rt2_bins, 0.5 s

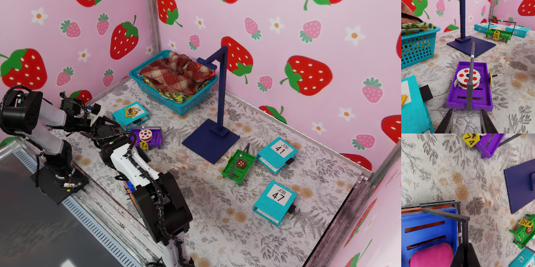R 154 15 153, 48 15 -86, 86 -27 44, 6. L 236 273 87, 68 -70 -21, -71 -70 1, 30. Camera -173 -534 1025, 49 43 -76, 65 -76 -1

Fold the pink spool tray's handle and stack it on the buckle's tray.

0 140 125 117 145 196 130 255 128 128 128 128 128 128 175
